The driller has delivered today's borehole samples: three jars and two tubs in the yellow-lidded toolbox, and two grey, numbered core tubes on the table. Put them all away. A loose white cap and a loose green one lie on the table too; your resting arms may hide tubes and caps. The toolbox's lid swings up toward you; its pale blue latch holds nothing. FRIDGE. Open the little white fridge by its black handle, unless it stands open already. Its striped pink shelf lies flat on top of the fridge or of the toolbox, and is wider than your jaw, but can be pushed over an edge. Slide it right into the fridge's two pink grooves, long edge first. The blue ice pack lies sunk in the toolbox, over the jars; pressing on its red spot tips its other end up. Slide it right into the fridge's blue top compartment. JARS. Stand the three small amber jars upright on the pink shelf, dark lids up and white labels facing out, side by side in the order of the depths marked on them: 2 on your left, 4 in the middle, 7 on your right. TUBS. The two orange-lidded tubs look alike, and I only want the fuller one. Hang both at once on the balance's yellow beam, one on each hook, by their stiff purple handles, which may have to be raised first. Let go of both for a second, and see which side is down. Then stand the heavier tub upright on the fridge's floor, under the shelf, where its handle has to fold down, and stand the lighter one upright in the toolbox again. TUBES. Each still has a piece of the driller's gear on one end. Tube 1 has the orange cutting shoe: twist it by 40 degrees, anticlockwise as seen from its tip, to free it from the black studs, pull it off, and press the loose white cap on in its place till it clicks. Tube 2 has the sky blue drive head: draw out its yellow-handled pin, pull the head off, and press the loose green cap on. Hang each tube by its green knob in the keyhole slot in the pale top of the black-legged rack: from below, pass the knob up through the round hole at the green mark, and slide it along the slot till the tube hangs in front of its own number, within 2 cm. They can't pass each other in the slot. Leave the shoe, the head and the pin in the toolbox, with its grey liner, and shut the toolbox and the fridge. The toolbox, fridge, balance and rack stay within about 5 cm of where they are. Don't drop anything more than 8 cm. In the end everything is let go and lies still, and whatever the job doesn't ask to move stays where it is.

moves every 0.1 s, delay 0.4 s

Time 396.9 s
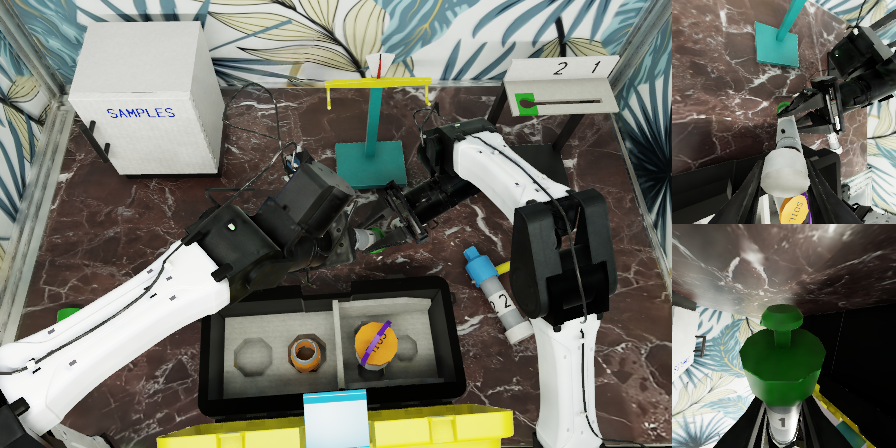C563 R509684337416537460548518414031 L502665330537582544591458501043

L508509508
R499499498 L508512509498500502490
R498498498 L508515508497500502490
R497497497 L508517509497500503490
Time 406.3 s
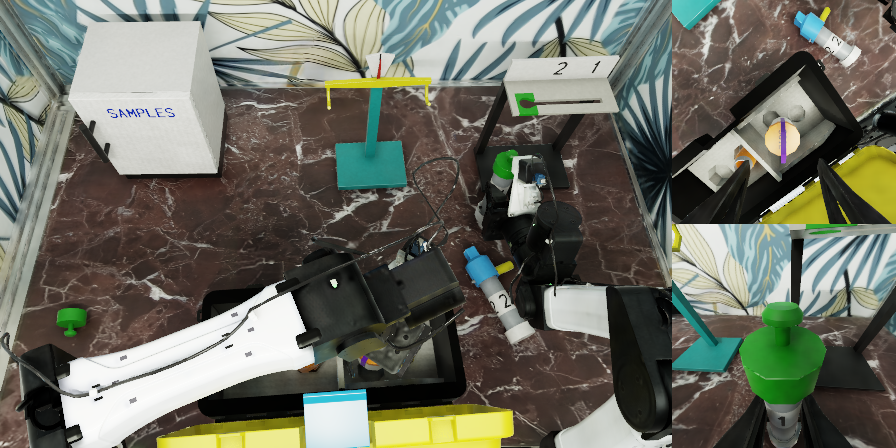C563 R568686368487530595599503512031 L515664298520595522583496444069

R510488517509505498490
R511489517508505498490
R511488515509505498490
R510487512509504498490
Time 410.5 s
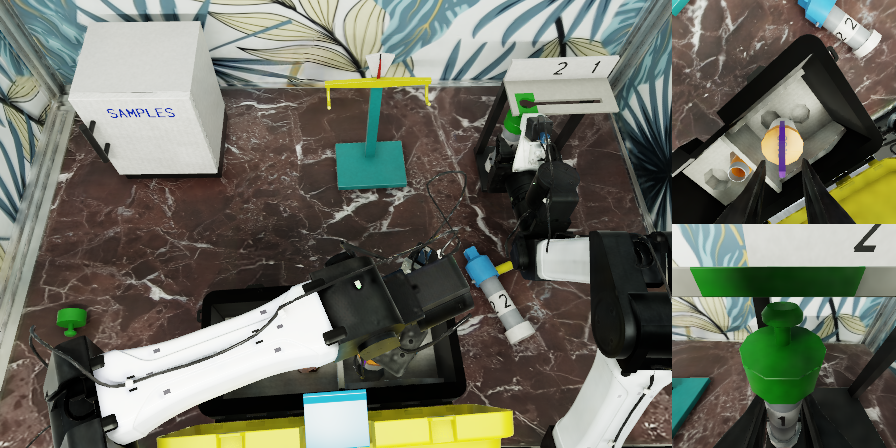C563 R574682388495517598600500505031 L516671298514597520582500443036

L497512500499500503500
L498510500
L500506501
L500502501
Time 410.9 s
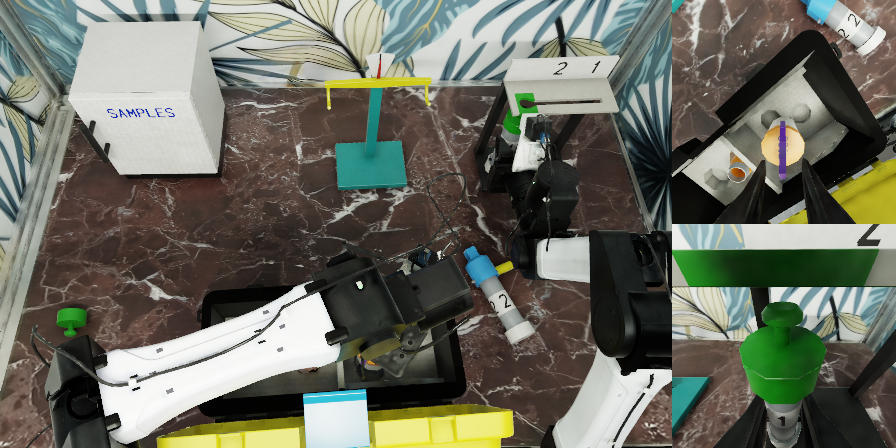C563 R574683388495518598600500505031 L515672298513597519582500443036

hold
hold
hold
R500496500502500500490 L499500500500500500464
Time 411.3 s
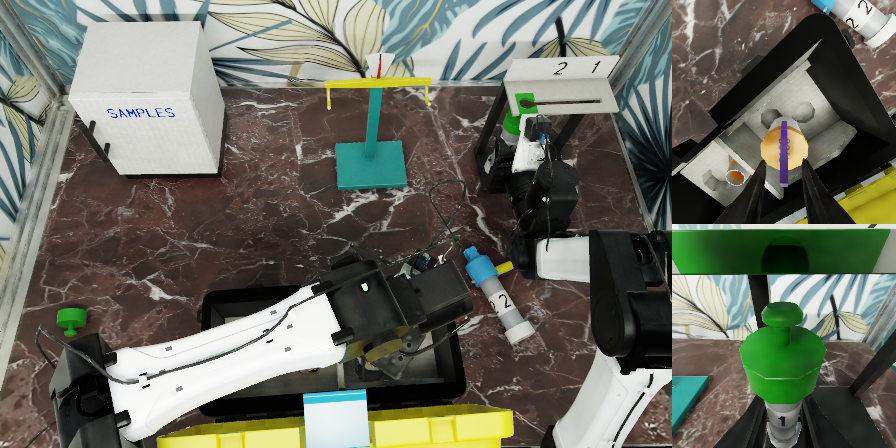C563 R574683388495519598600500505031 L515674297510598518582502443036

R500492501 L499500500500500500464
R499489501503500500490 L499499500500500500486
R499485502504500500490 L500499500500500500494
R499483502505500500490 L499500501497500497494
R499480502505500500490 L498501502495500493494
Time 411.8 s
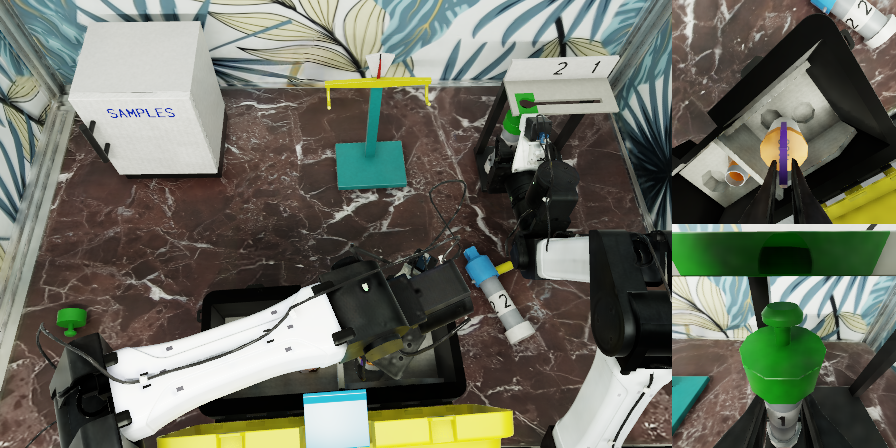C563 R574683388495519598600500505031 L515674297511598518582502443010

R498478502506500500490 L497502502491500487494
R498476502506500500490 L496503503488500483494
R499477501506500500490 L496504504486501481494
R500479500505500500490 L497504504485501480494
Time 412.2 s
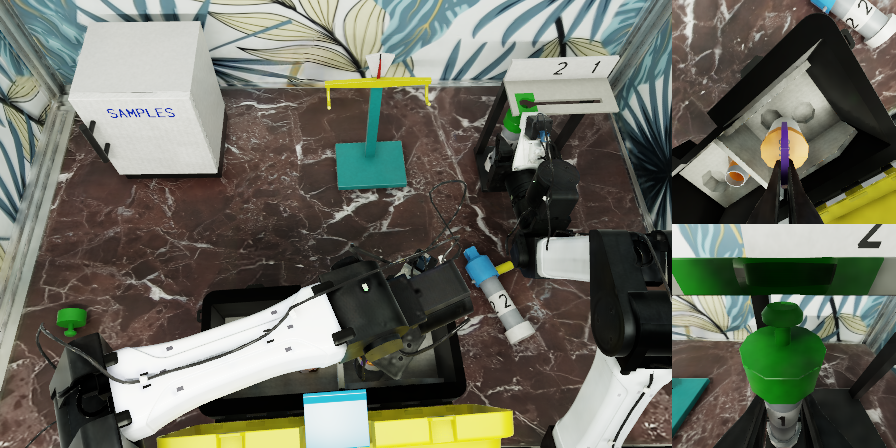C563 R574682388495518598600500505031 L515674298511598518582501443006

R499480499505500500490 L497504504485502480494
R499480499505500500490 L496505503486502481494
R499480499505500500490 L496505503486503481494
R500480499505500500490 L496505503487503481494
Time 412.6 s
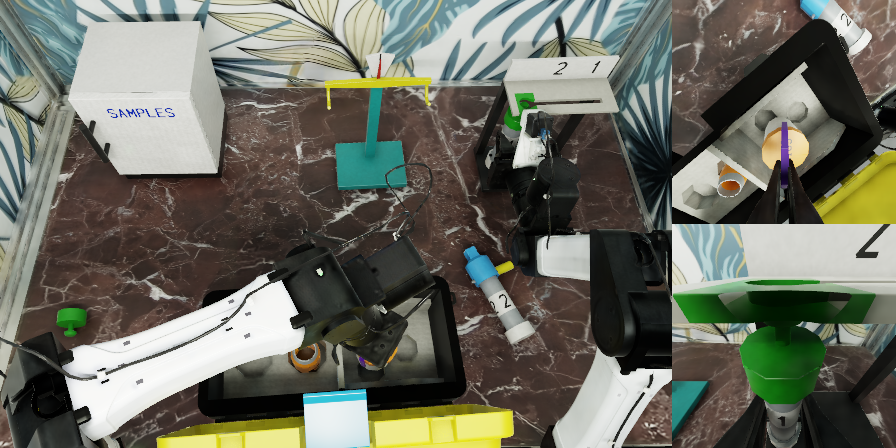C563 R574681389495517598600500505031 L513675298529596507581480445006

R500481500505500500490 L498504501491502487494
R500486500504500500490 L500503500495502493494
R499487500504500500490 L500503499499502498494
R500487500504500500490 L500503499
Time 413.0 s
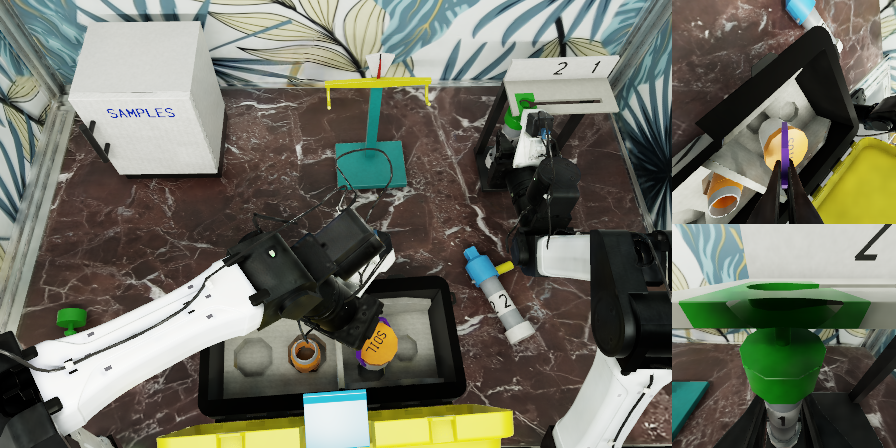C563 R574680389495516599600500505031 L512675300548587493574455451006

R500487500504500500490 L500503500
R501487500504500500490 L500503500
R500488501504500500490 L500503500
L500503500
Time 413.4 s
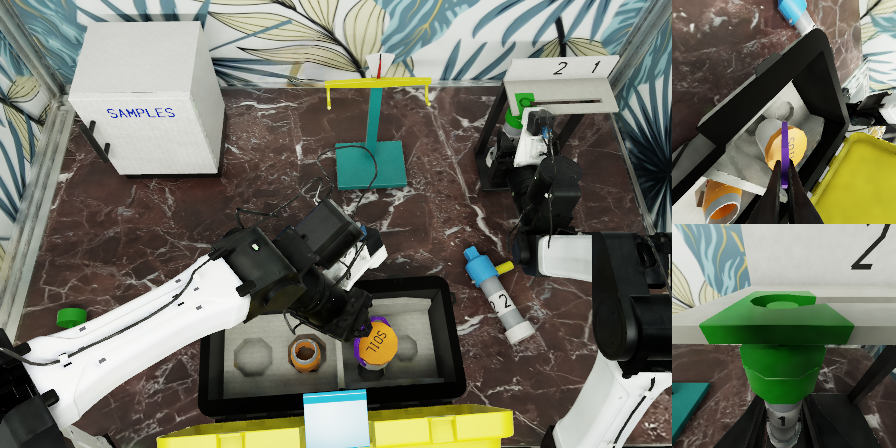C563 R574680389495516599600500505031 L511676300555583488570446453006

R500503501 L499502500
R500503501 L499502500
R500503501 L499502500
R500503501 L499502500
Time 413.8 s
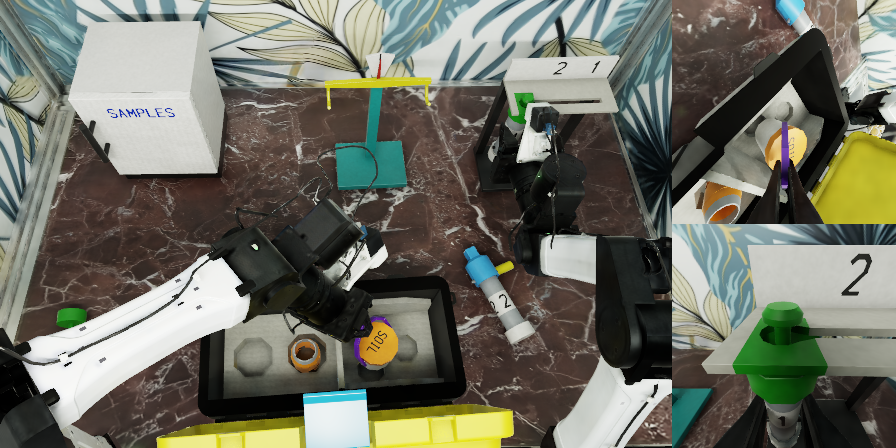C563 R574676389494513599600499506031 L511676300556582487569446452006

R501503501 L499502499
R500503501 L499502499
R500503501
R500503501
R500503500
R500503500
R500503500
R500503500
R500503500 L499502500
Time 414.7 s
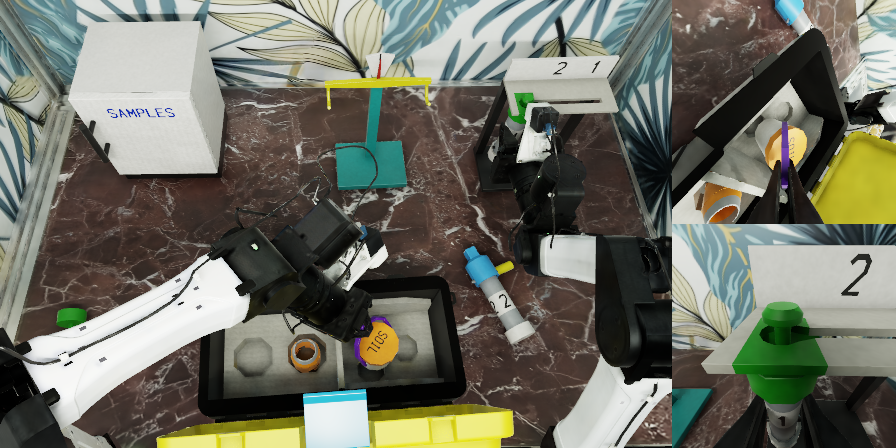C563 R574676389494512599600499506031 L511676300556582487569445452006

R506503500499502501490 L499502500500500501528
R512503501499503500490 L499502499500500501528
R515504501499504500490 L500500500500500500520
R518504501499504500490 L503493501
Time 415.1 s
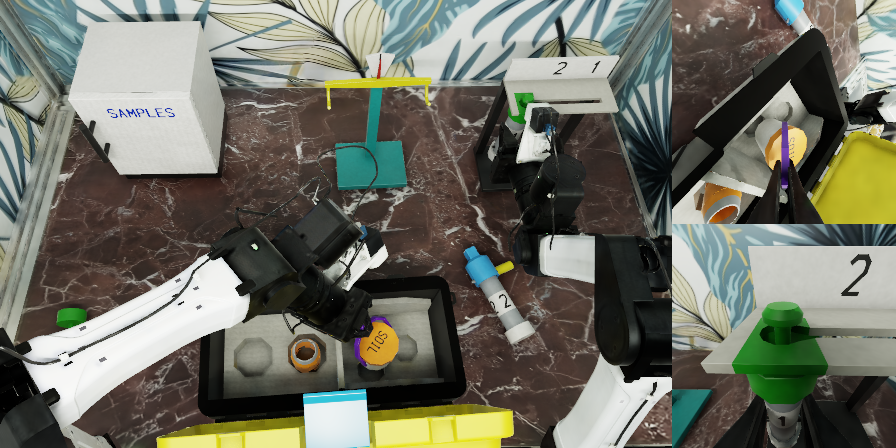C563 R574676389494512599600499506031 L511676300556582487569445452006

R526504502499506501490 L496480503503498495500
R531504502499507501490 L489469505505497492500
R532504502499507500490 L483457511505497493500
R533504502498507500490 L480450515504498494500
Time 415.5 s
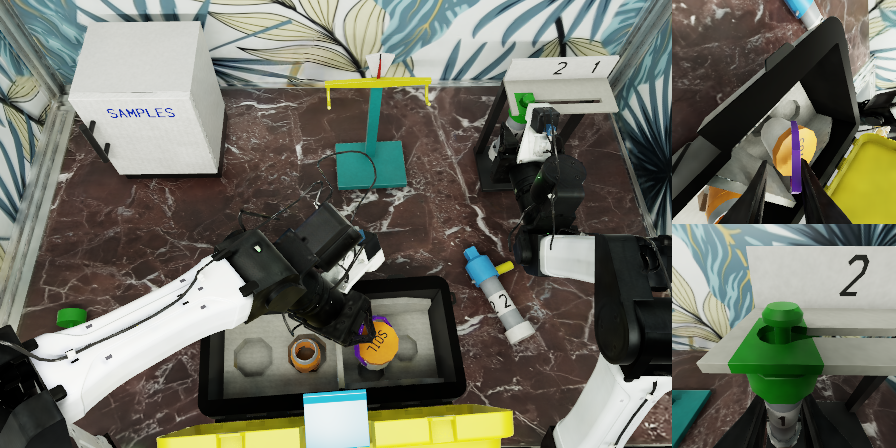C563 R575676389495511599600499505031 L510679300553584487571448452033

R526504502498506501490 L486457513502499496500
R526504502498506501490 L488459513498502498500
R525504502498506501490 L487462511495505501500
R525504502498506501490 L488463513494505502500
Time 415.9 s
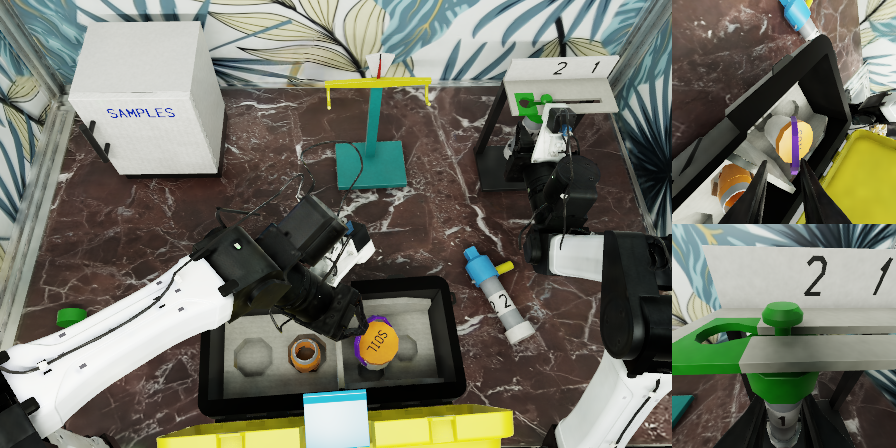C563 R582676390500510599600499500031 L506673303556582491571447453033

R527503502498506501490 L490478504494505502500
R527504502498506501490 L492491493494504502500
R525504502498506501490 L494497489495503501500
R523504502498505501490 L498496493497502499500
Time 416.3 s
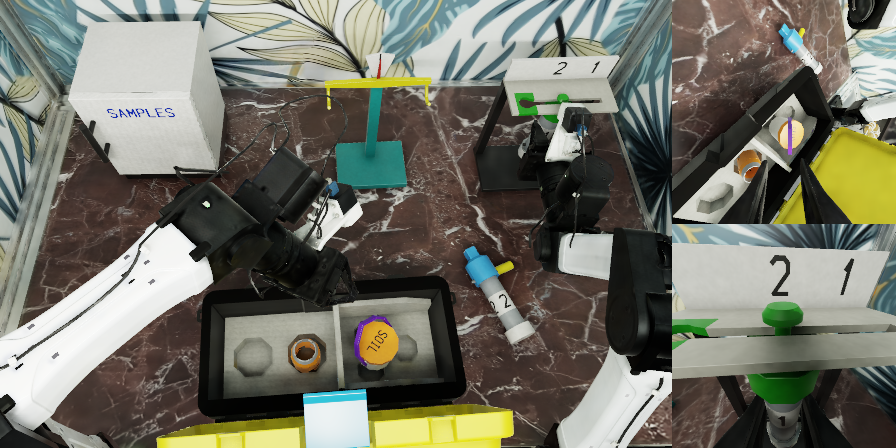C563 R589676390505510599600499495031 L503660310557582494570447452033

R520504501498505501490 L501494496498501498500
R518504501498504501490 L502494497498501498500
R517504501498504501490 L502494498
R516504501498504501490 L502495500
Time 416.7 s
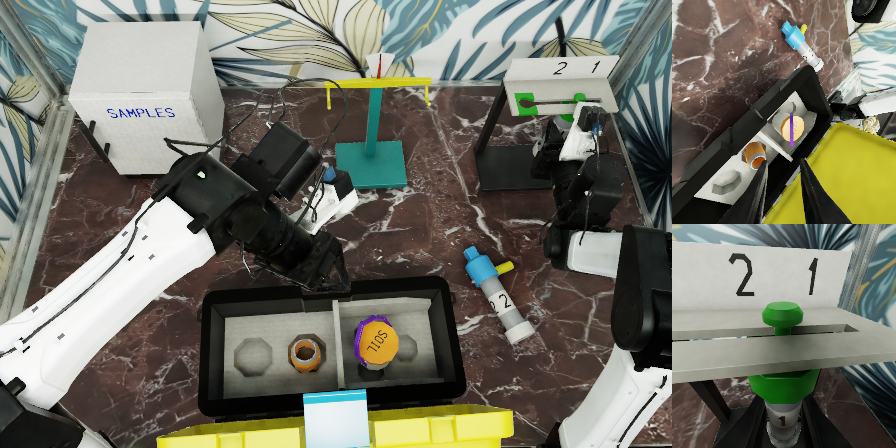C563 R595676390509510599600498491031 L501658311554584489571448452033

R515504501498504501490 L501497500
R512504501498503501490
R509503501498503502490
R508506500497502502490
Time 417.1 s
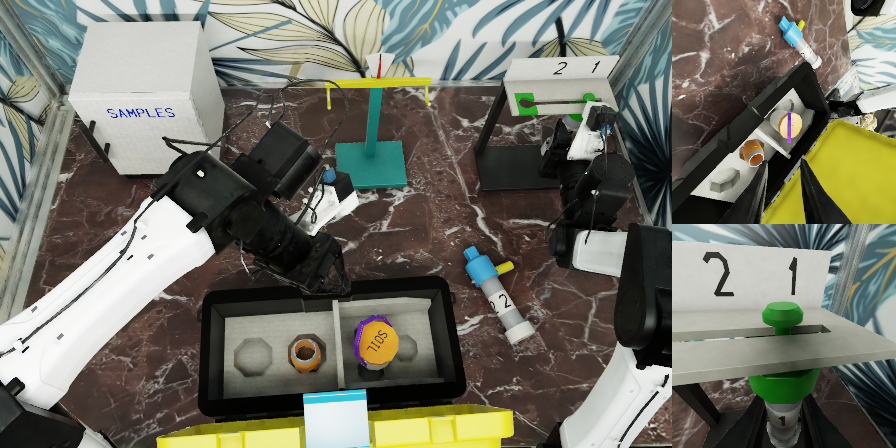C563 R599676390512509599599498488031 L501657310554583487570447452033

R507508500497502502490
R507508500497502502490
R507508500497502502490
R507508500497502502490
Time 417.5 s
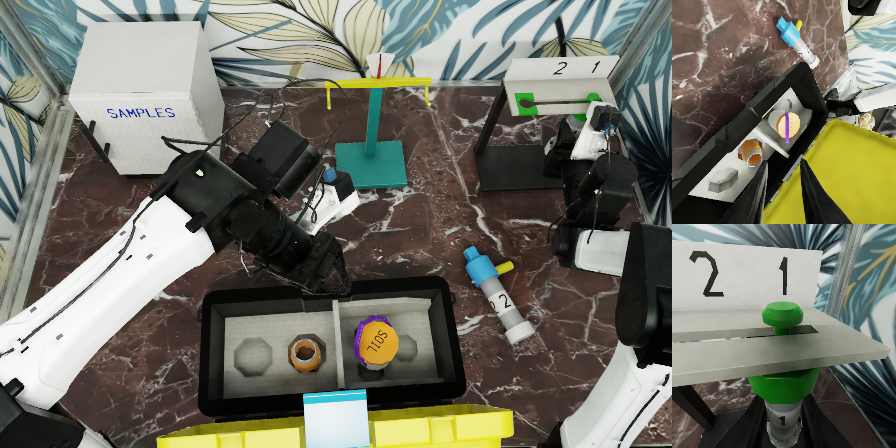C563 R600676390513509599599498487031 L501657310555583487569446452033

R507508500497502502490
R506508500497502502490
R504508500497501501490
R501508499497501501490
R500508499497500501490
R499508499497500501490
R498507499497500501490
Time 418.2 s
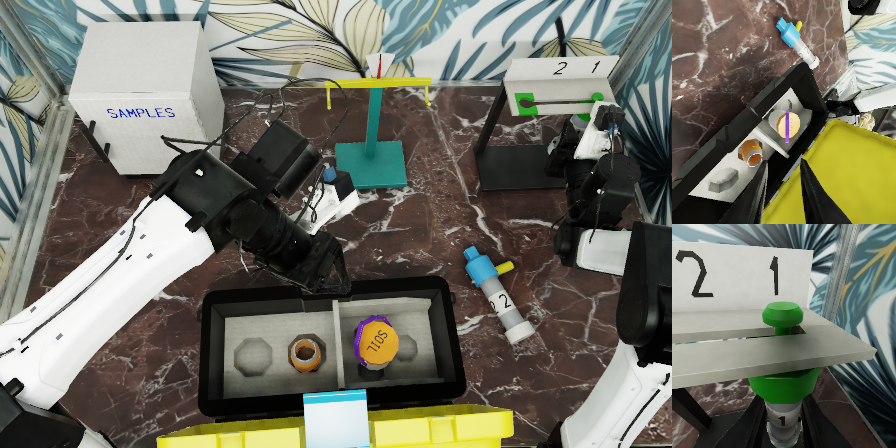C563 R602676391514509599599499486031 L501657310555583487569446452033

R498507499497500500490
R498506499
R498505500
R498503500
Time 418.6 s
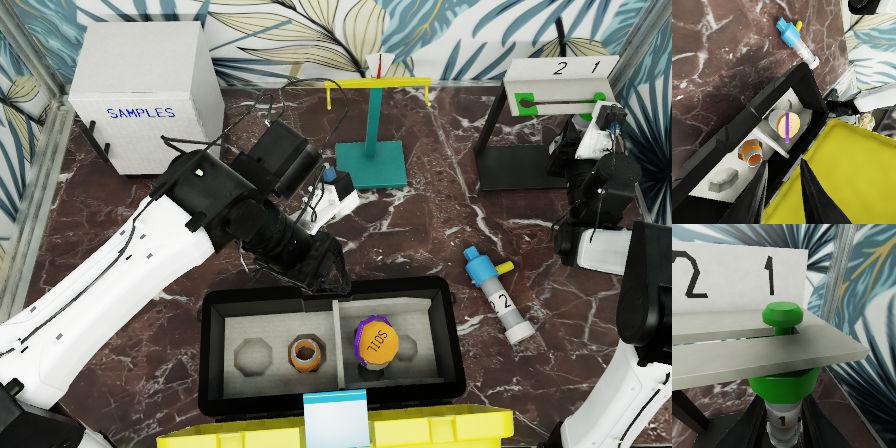C563 R603676391515509598599499485031 L501657310555583487569446452033

R498502500
R498501500
hold
hold
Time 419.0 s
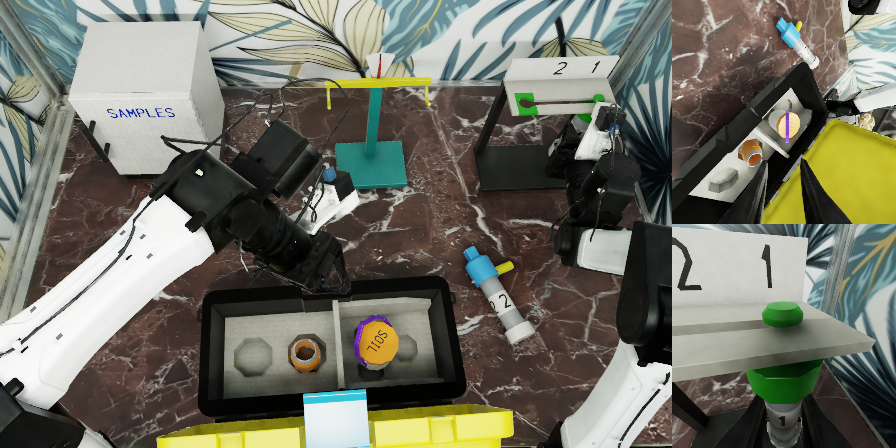C563 R603677390516511598599500484031 L501657310555583487569446452033

R500501500500499500525
R500501500500499500526
R499501500500499500519
R498502500
R499502500
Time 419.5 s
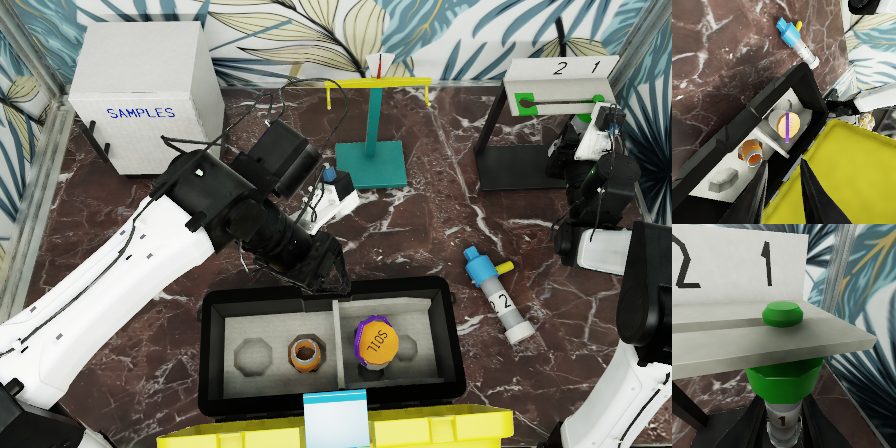C563 R603677390516512598599500484034 L501657310555583487569446452033

R499503500
R499503500
R499502500
R497503486498500501500
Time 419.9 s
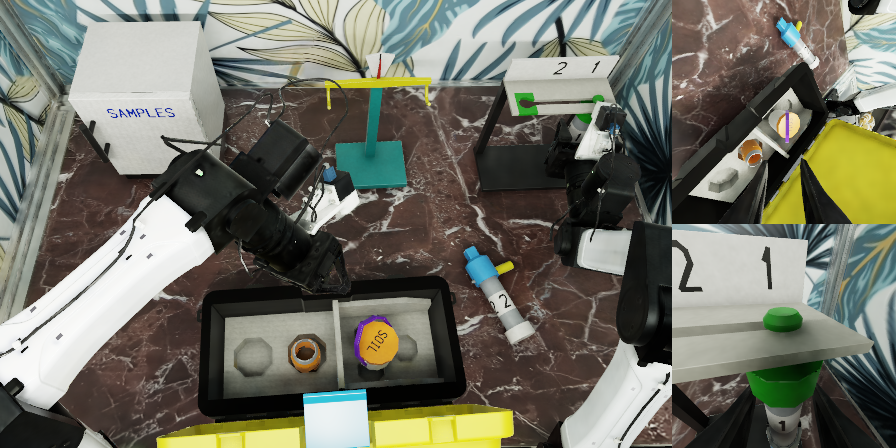C563 R603677391516511598599500484056 L501657310555583487569446452033

R496503473497501501500
R493503459495501501500
R492493454496501500500
R495485469
R492491469494498499500
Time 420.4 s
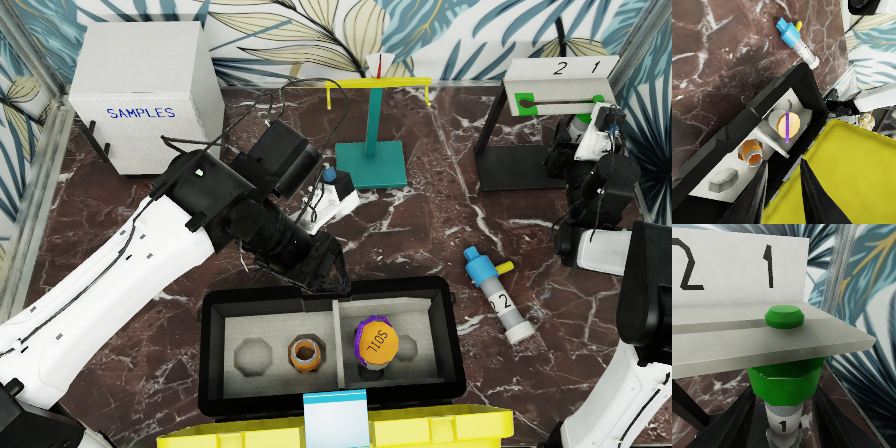C563 R602678389515512598599500485056 L501657310555583487569446452033

R488502466487496498500
R487509465485496499500
R484510466482495498500
R480517466477493497500
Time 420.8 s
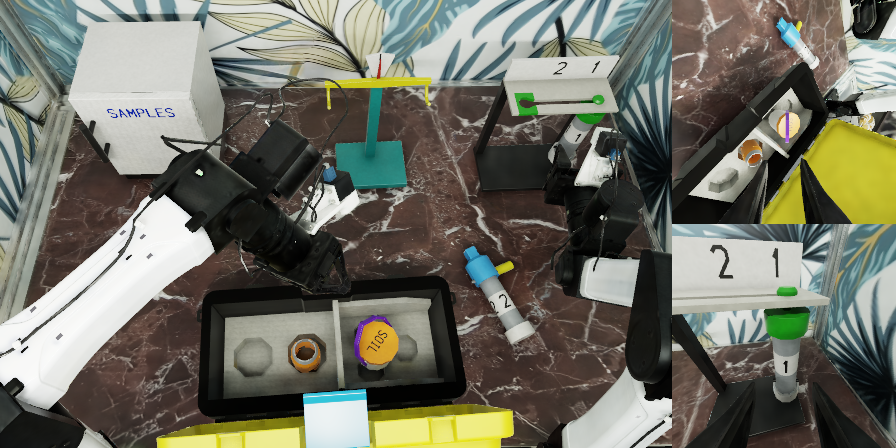C563 R600677378515516598599500485056 L501657310555583487569446452033

R477523461472492496500
R474525459469490496500
R472528457467489496500
R473529457466489496500
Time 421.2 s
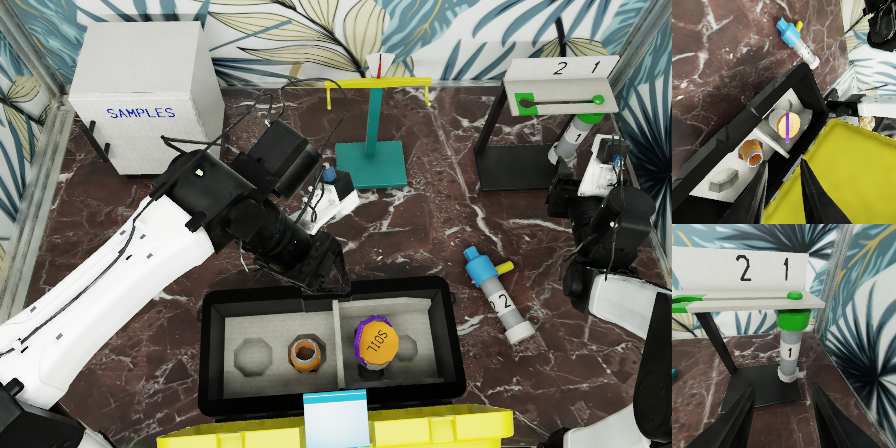C563 R597675369513525596599496488056 L501657310555583487569446452033

R474525457467489496500
R474522456468490496500
R475521454468490496500
R476520452468490495500
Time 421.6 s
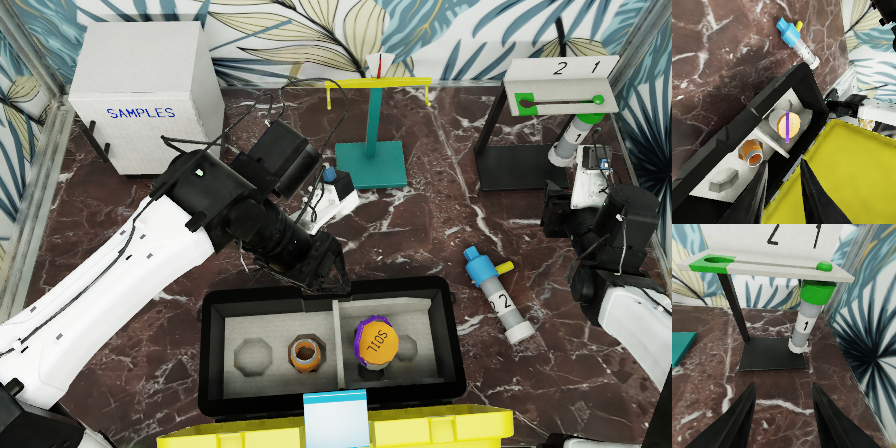C563 R591677360506546588599490498056 L501657310555583487569446452033

R478518451469490495500
R479516450469491494500
R480515448469491494500
R480513448469491494500
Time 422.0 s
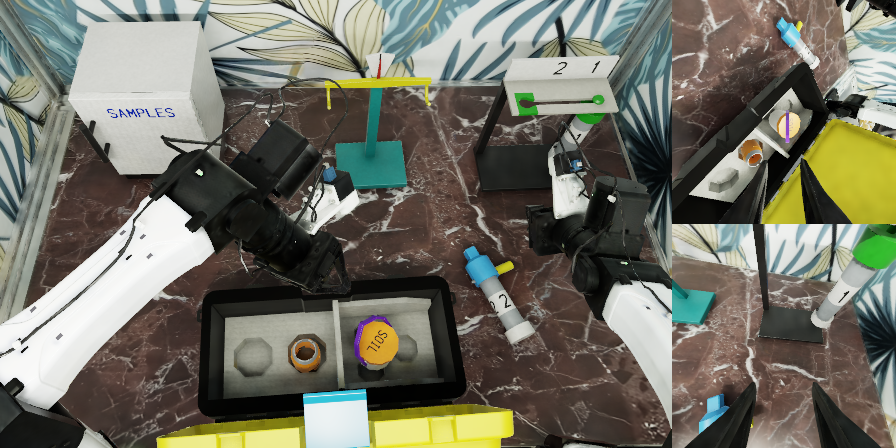C563 R583681351499568573598488513056 L501657310555583487569446452033

R482514448470491494500
R485515450471492494500
R489515455474494494500
R494517463480496495500
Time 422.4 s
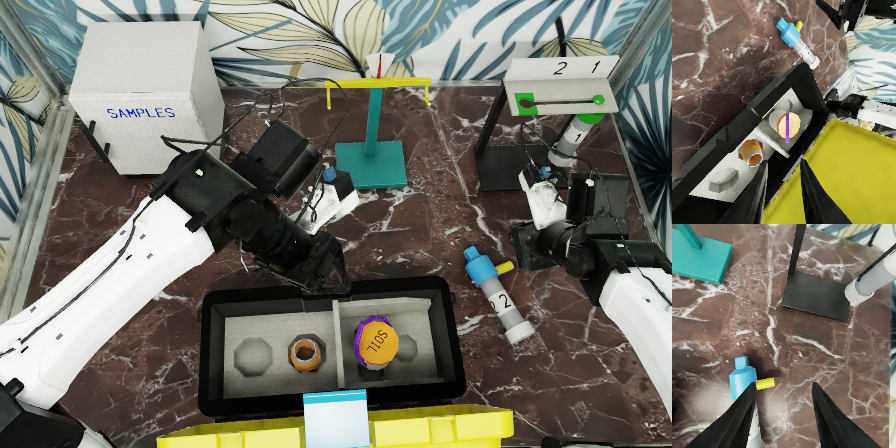C563 R575683341495584554596489526056 L501657310555583487569446452033

R497517470484497496500
R499517475488498497500
R499516478489499497500
R499516478490499497500
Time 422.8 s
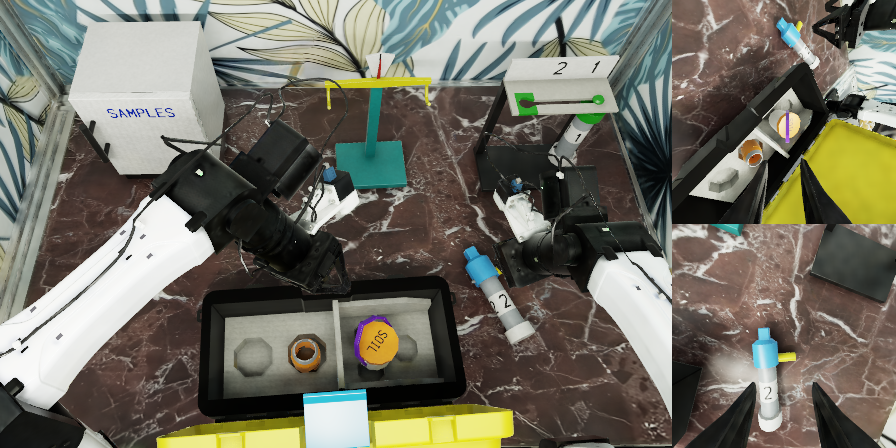C563 R569686332495594534593492536056 L501657310555583487569446452033

R500517478490499497500
R500518478490499497500
R500517479491499497500
R500514481492499498500
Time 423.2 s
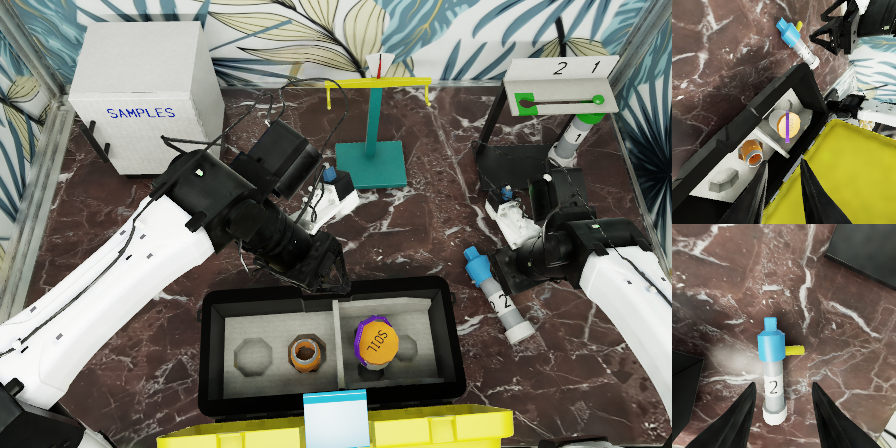C563 R568689329496596528592493539056 L501657310555583487569446452033

R501511483493500498500
R501508485494500498500
R502508486494500498500
R502507486494500498500
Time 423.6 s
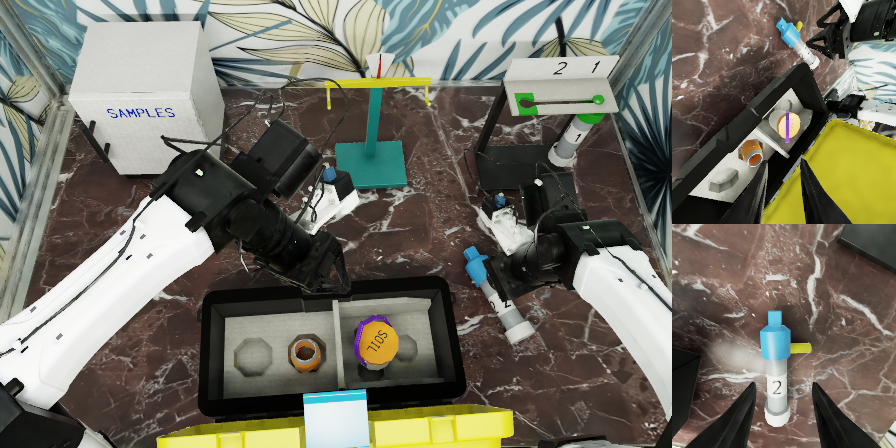C563 R567692327496597524591493540056 L501657310555583487569446452033

R502507486494500498500
R501506487495500499500
R501505489496500499500
R501502492
R501500496
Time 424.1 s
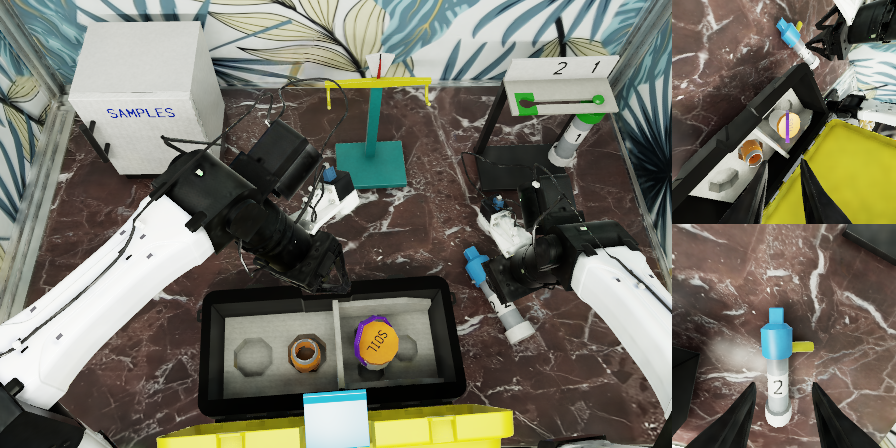C563 R567693326497597523591493541056 L501657310555583487569446452033

hold
hold
hold
R500498501
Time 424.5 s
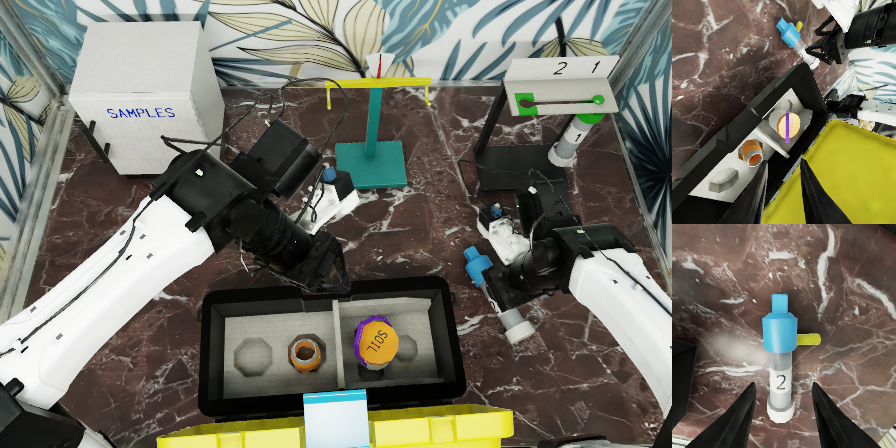C563 R567694323498598519591494541056 L501657310555583487569446452033

R500498501
R500498501
R500498501
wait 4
R499507501497500500500
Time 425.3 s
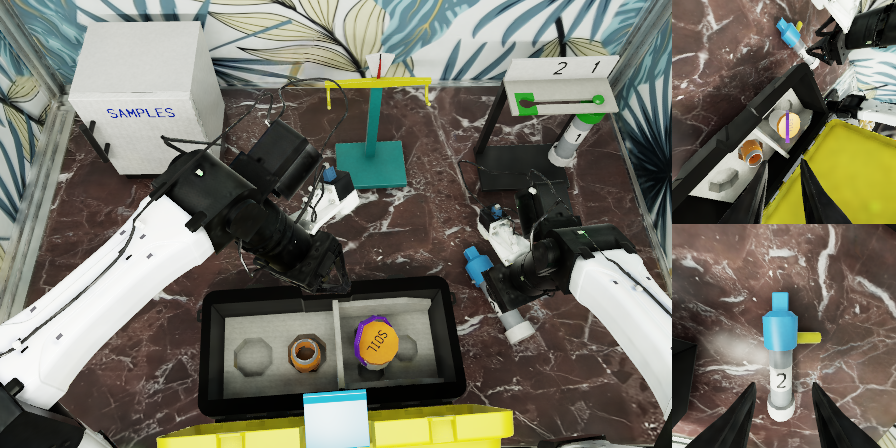C563 R567694323498598518591494541056 L501657310555583487569446452033

R498515501493500499500
R498521501491500499500
R498524502490499499500
R498514504494499499500
R498510507496499500500
R497509507496499500500
R498511507496499500500
